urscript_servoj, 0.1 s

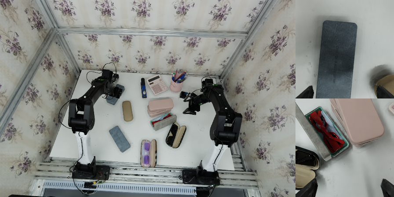R joints -4 114 92 -66 -35 -84, 386 -227 129, 7 58 -81, 99 -14 -2, 86. L joints -5 123 97 -40 5 11, 500 239 82, 40 -12 -91, -30 -96 0, 82. Camera -121 -2 995, 54 1 -84, 4 -100 1
servoj([-0.0647, 1.9900, 1.6031, -1.1586, -0.6128, -1.4704]) # right
rq_move(26) # right
servoj([-0.0939, 2.1403, 1.6843, -0.6967, 0.0925, 0.1871]) # left
rq_move(36) # left

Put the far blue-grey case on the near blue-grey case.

rq_move(25) # right
servoj([-0.0741, 2.1934, 1.7470, -0.6695, 0.1314, 0.2567]) # left
rq_move(10) # left
